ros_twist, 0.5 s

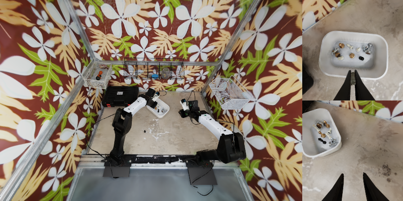R 369 -215 138, 59 21 -78, 34 -94 0, 45. L 455 31 128, 40 -35 -85, -65 -76 1, 10. Camera -116 66 895, 63 -1 -78, 0 -100 1

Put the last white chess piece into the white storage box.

right_twist: {linear: {x: 0.000, y: 0.000, z: 0.000}, angular: {x: 0.00, y: 0.00, z: 0.00}}
right_gripper: {position: 0.046}
left_twist: {linear: {x: 0.101, y: -0.056, z: -0.069}, angular: {x: -0.02, y: -0.02, z: 0.18}}
left_gripper: {position: 0.000}
